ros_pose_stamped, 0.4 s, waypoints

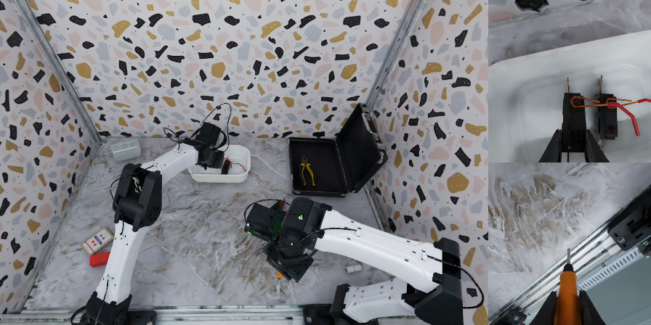R 87 -134 181, -1 -1 -100, -71 -71 1, 20. L 548 65 70, 55 -13 -82, -24 -97 -1, 23. Camera -145 -12 855, 66 -4 -75, -3 -100 3
right_pose: {position: {x: 0.0874, y: -0.1337, z: 0.1807}, orientation: {x: 0.924, y: -0.382, z: -0.002, w: 0.004}}
right_gripper: {position: 0.0204}
left_pose: {position: {x: 0.5482, y: 0.0653, z: 0.0701}, orientation: {x: 0.947, y: -0.116, z: 0.297, w: 0.033}}
left_gripper: {position: 0.0234}

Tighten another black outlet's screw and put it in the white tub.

right_pose: {position: {x: 0.0875, y: -0.1338, z: 0.1808}, orientation: {x: 0.924, y: -0.383, z: -0.002, w: 0.003}}
right_gripper: {position: 0.0000}
left_pose: {position: {x: 0.5439, y: 0.0672, z: 0.0621}, orientation: {x: 0.951, y: -0.116, z: 0.285, w: 0.034}}
left_gripper: {position: 0.0000}
